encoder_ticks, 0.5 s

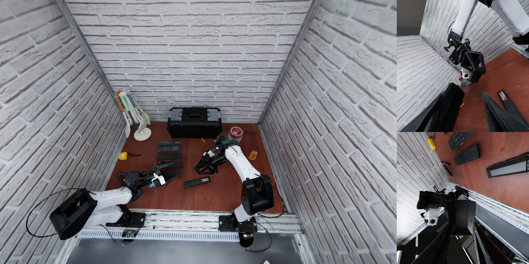R joints 17 89 73 -77 -59 25, 213 -91 215, -27 81 -51, -32 -58 -75, 40. L joints -35 71 12 70 33 39, 203 37 241, 33 -93 17, -63 -35 -70, 70. Camera -112 -102 932, 63 2 -77, 3 -100 -1
2247,3066,2878,1175,1377,2328,40,1651,2850,2187,2840,2426,2492,70

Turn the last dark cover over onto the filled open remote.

2335,3019,2838,1461,1183,2808,29,1651,2850,2187,2840,2426,2492,70
